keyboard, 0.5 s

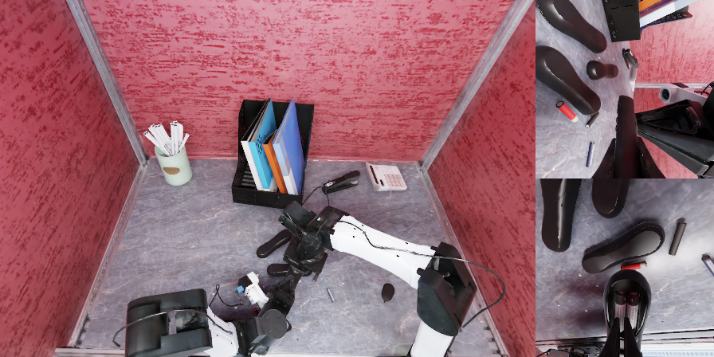R 94 797 347, -19 98 -1, 88 17 -45, 3. L 71 805 311, 46 22 86, 18 -97 15, 20. Camera 910, 1 76 65, 100 -1 0

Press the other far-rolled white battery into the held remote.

R> d2 r8 i1 j1 x1 L> f9 x20
